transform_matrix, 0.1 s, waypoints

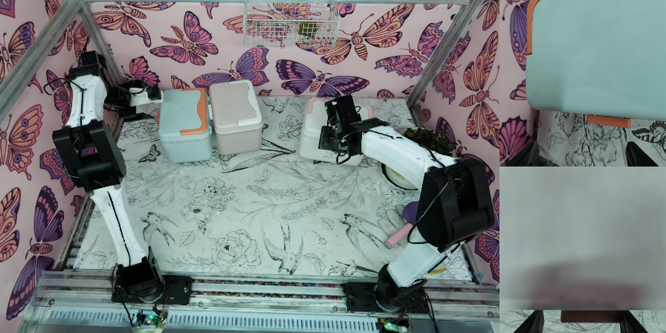R 416 -198 138, 59 -9 -80, -16 -99 -1, 62. L 511 385 176, 48 -43 -76, -86 -10 -49, 69. Camera -161 37 842, 56 3 -83, 4 -100 -1
right matrix: 0.788 -0.163 0.593 0.416 -0.135 -0.987 -0.092 -0.198 0.600 -0.008 -0.800 0.138; gripper: 0.062
left matrix: -0.137 -0.865 0.483 0.511 -0.899 -0.097 -0.428 0.385 0.417 -0.493 -0.764 0.176; gripper: 0.069

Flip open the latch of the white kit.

right matrix: 0.797 -0.162 0.582 0.416 -0.130 -0.987 -0.096 -0.203 0.590 0.001 -0.808 0.128
left matrix: -0.093 -0.911 0.402 0.500 -0.901 -0.095 -0.423 0.389 0.424 -0.401 -0.812 0.152; gripper: 0.070
